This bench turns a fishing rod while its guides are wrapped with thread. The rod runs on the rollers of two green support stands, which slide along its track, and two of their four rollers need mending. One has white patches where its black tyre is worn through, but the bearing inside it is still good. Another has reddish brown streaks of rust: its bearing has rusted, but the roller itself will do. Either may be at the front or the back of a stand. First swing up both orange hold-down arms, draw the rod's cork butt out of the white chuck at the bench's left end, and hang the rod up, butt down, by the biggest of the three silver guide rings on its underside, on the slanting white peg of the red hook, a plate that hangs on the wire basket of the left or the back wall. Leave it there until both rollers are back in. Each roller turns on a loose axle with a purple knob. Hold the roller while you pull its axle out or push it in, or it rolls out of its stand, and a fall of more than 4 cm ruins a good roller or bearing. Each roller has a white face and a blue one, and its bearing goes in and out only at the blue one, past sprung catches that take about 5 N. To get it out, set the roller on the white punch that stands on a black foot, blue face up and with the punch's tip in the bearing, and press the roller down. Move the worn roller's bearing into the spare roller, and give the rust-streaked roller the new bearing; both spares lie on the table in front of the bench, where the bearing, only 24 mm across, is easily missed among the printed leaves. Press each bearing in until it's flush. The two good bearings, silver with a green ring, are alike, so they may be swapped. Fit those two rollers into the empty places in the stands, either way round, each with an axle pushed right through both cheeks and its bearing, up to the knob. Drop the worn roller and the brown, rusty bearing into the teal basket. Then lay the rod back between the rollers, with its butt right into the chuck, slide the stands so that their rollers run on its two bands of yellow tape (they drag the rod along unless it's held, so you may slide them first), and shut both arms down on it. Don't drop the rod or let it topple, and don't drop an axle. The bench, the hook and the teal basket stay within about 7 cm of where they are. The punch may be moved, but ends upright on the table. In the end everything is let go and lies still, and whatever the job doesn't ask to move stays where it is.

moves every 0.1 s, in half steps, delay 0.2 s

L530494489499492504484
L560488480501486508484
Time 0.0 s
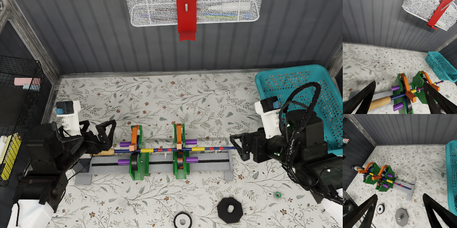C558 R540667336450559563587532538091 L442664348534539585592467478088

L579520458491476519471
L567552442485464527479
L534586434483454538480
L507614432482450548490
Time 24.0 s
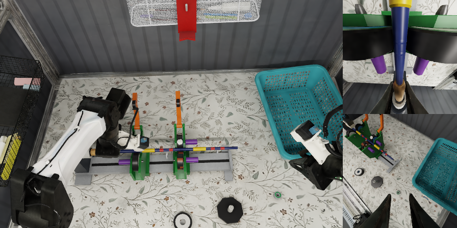C558 R570671320456575550575500566036 L439700341479598503501504400021

L534500501504502490490
L526500501502502491490
L514500499499500492490
L511500499499500492490
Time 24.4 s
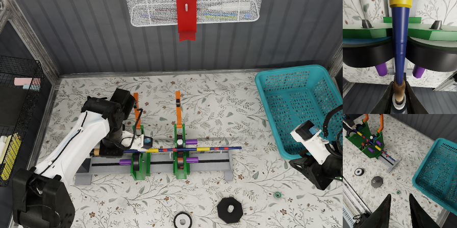C558 R570671320456575550575500566036 L443700341479598505500505400021

L510500501499500492490
L510500501499502492490
L510500498498500493490
L510500498498500493490
L508500497498500493490
L508500497498500493490
L507500498
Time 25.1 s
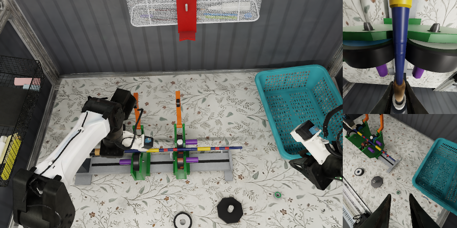C558 R570671320456575550575500566036 L443700341480598505500505400021

L507500498
L507500498
L489496498502500507490
L487494499502500507490
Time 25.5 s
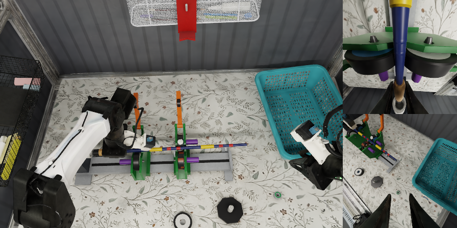C558 R570671320456575550575500566036 L446700341486599504501504400021

L487494499502500507490
L487494499502500507490
L487494499502500507490
L487482502502500507490
L489470504505500507490
L489456504503500505490
L489444504502500507490
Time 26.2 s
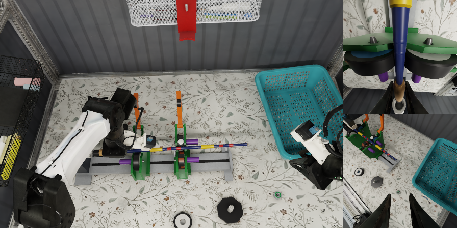C558 R570671320456575550575500566036 L446700341486599504500504400021

L489432504502500507490
L490430499502500507490
L492430503506498505490
L492434506509494508490
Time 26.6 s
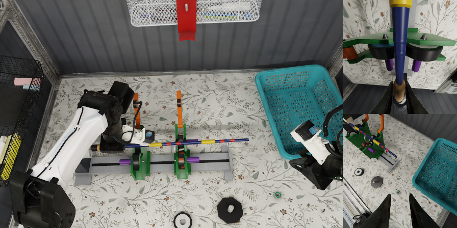C558 R570671320456575550575500566036 L447689343488599509500509400021

L499432526523488504490
L506430545537482500490
L510428559547476498490
L512418571555470495490
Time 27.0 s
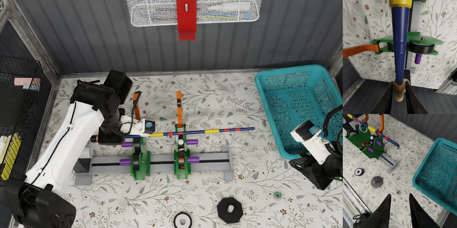C558 R570671320456575550575500566036 L450681346491598517502518402021

L516398583566466488490
L519382588573462484490
L522366591578458478490
L526352592583456472490
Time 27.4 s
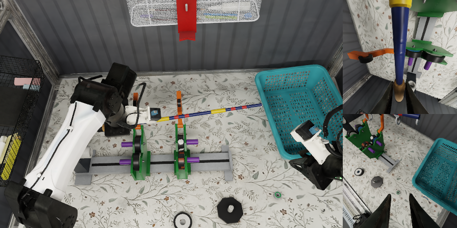C558 R570671320456575550575500566036 L455674354495594534512535407021

L529346592583452466490
L530344590582450460490
L532344589582448452490
L533346587579448446490
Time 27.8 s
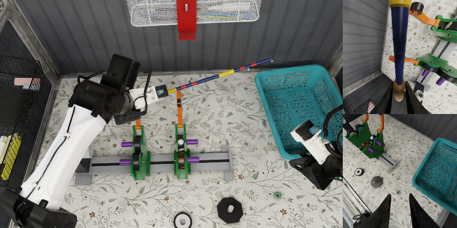C558 R570671320456575550575500566036 L463660364500580560530557424021

L535350581575448441490
L536350577573448434490
L542376577569446430490
L548404576562446426490
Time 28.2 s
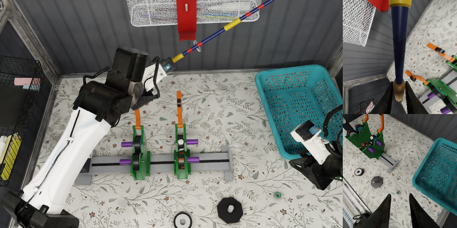C558 R570671320456575550575500566036 L474643374506557582559564451021

L555438577554448423490
L559460575550448419490
L560490568544448419490
L562512562540448418490
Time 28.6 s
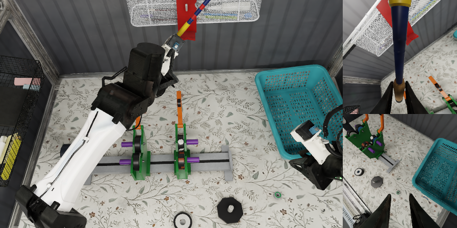C558 R570671320456575550575500566036 L486639382508541591581551470021

L555534553535452424490
L546546545529454430490
L528546535526458440490
L519542527523460446490
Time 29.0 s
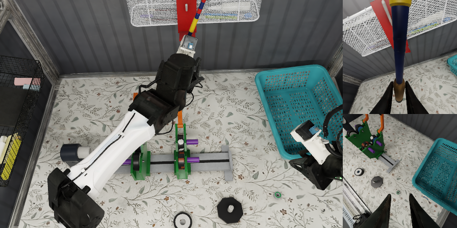C558 R570671320456575550575500566036 L500651388505532595595527486021

L506522521522464453490
L497506519523466459490
L486486517522470469490
L477476514520474477490
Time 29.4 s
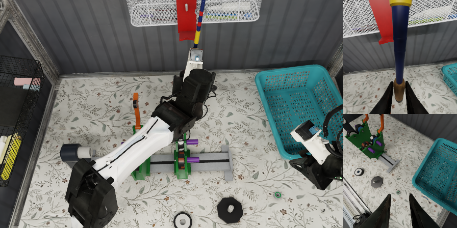C558 R570671320456575550575500566036 L507662389502529596599510495021

L473476513516476485490
L474478512513478488490
L474482512512480489490
L475482510512480492490
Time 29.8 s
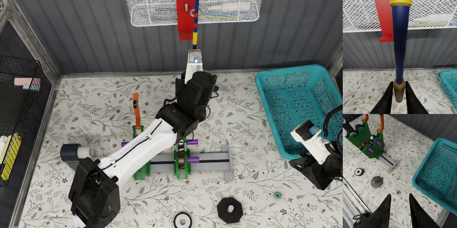C558 R570671320456575550575500566036 L507662390501526596600504498021

L476484509511482494490
L481490507508484497490
L485496505504490498490
L489498504502494501490
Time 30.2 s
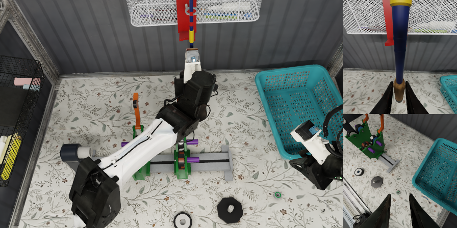C558 R570671320456575550575500566036 L505659391496522598600500504021

L494498500
hold
hold
hold
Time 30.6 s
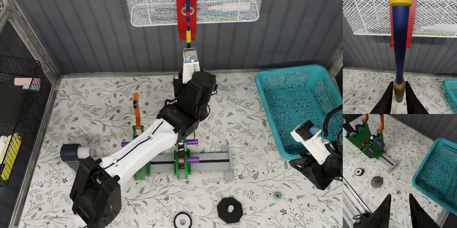C558 R570671320456575550575500566036 L504659391493521598600500507021

hold
L496500520
L491500540503502500490
L495502554
L493506560504506501490
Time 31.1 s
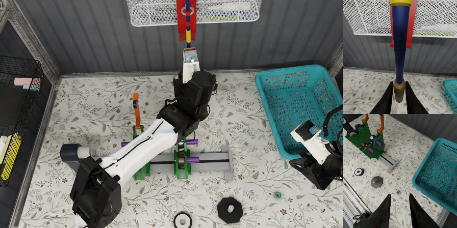C558 R570671320456575550575500566036 L504659393493520598600499507021

L498502554504508501490
L505498546504512501490
L509490529504510501490
L511486515503510500490
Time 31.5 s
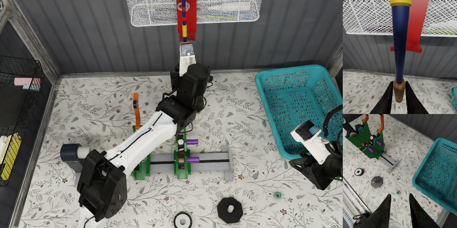C558 R570671320456575550575500566036 L502662402492520598600500508021

L512486505503508500490
L510486504503508500490
L509486502503506500490
L507486504503506500490
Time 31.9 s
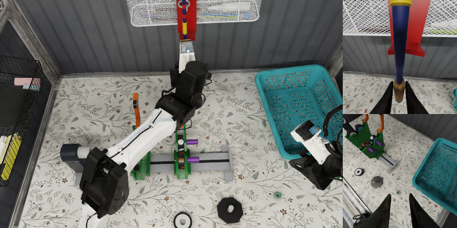C558 R570671320456575550575500566036 L502662403493519598600501507021

L506488502
L503490503
L502496501
hold
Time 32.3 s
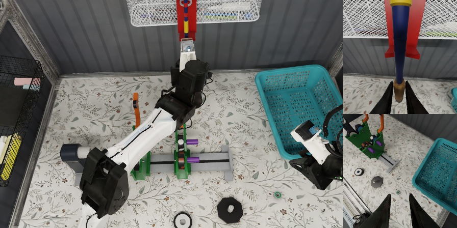C558 R570671320456575550575500566036 L503661403496518598600501504021

hold
hold
L500516503
L502534504497500500490
L503544505
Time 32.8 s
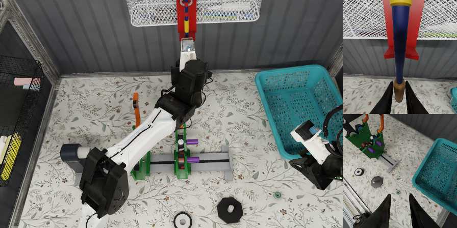C558 R570671320456575550575500566036 L503661404496518598600500504021

L503556505
L503560505495500503490
L503558505495500503490
L500552506
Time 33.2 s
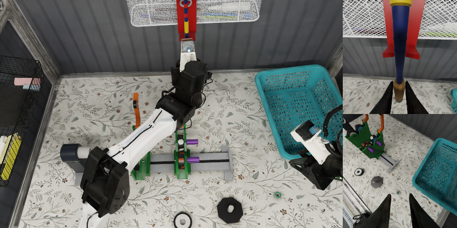C558 R570671320456575550575500566036 L503663405496517598600500504021

L500548506
L498538506
L500532506499500502490
L502528501
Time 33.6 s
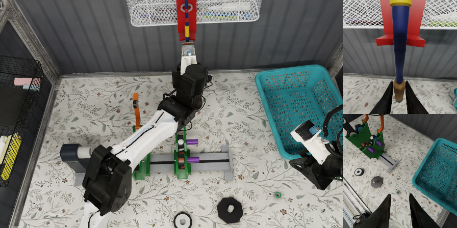C558 R570671320456575550575500566036 L504667406496517598600500504021

L500524500
L501526498
L500528497
L500530497495500503490
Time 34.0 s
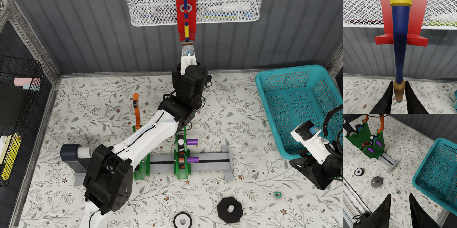C558 R570671320456575550575500566036 L504667406496516599600499504021

L500526497495500503490
L501516498
L501516498
L501516498
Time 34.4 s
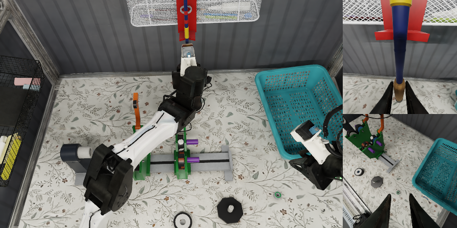C558 R570671320456575550575500566036 L503669406497516599600499504021

L501516498
L501516498
L501516498
L501516498
L501514498
L500514500
L498514499
L498514499
L498512499
L498510499
L500510500
L500508500
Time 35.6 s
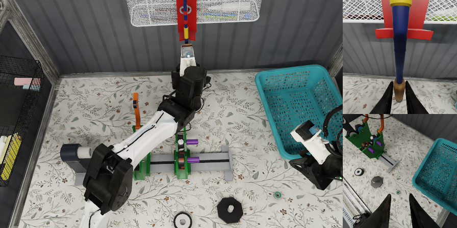C558 R570671320456575550575500566036 L503669407497517598600499504021

L500508500
L500508500
L500508500
L500508500
L500508500
L501506498
L501506498
L500504500
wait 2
L500502500500500500524
L500502500500500500524
L500500500500500500521
L501466498508500494500
L500438500515500489500
L500434500515500489500
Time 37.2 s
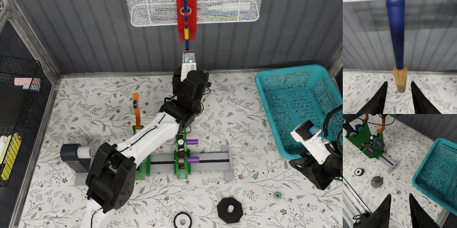C558 R570671320456575550575500566036 L503679406495525597600505504044

L505424476515502489500
L508414451514502491500
L502402430511502491500
L496388425508502491500
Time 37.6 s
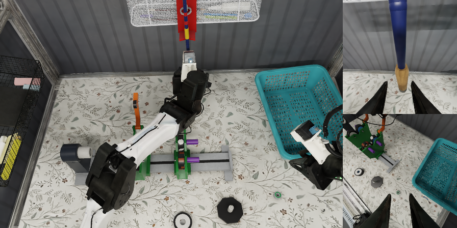C558 R570671320456575550575500566036 L503675403496523597600504503044

L460412415488506492500
L421440408468510494500
L396488391450512496500
L390522383439512497500
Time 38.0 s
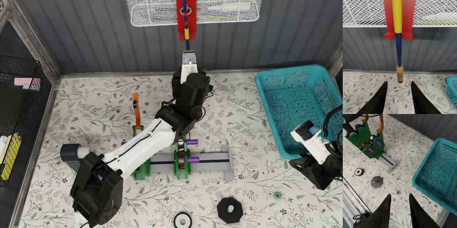C558 R570671320456575550575500566036 L499662389501528596600500499044

L401560376435510499500
L416584374432510502500
L425598370434508503500
L423594369435504502500
